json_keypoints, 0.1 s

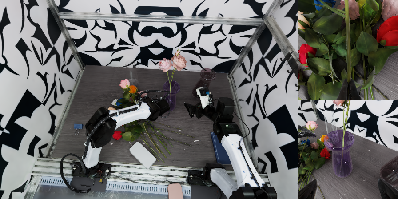R 325 -202 242, 75 54 -38, 59 -81 2, 91. L 302 70 84, 39 36 -85, 52 -85 -12, 1. Camera -121 -2 928, 54 3 -84, 6 -100 1
{"right": {"points": [235.2, -266.8, 287.0, 292.9, -157.4, 240.6, 358.1, -246.7, 242.7]}, "left": {"points": [255.0, 26.3, 185.8, 307.0, 60.7, 82.8, 296.2, 78.4, 85.3]}}

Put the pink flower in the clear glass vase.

{"right": {"points": [215.2, -246.1, 272.4, 273.3, -141.4, 220.4, 331.5, -225.8, 216.7]}, "left": {"points": [244.2, 28.6, 212.3, 309.1, 70.5, 119.8, 298.5, 87.3, 122.2]}}
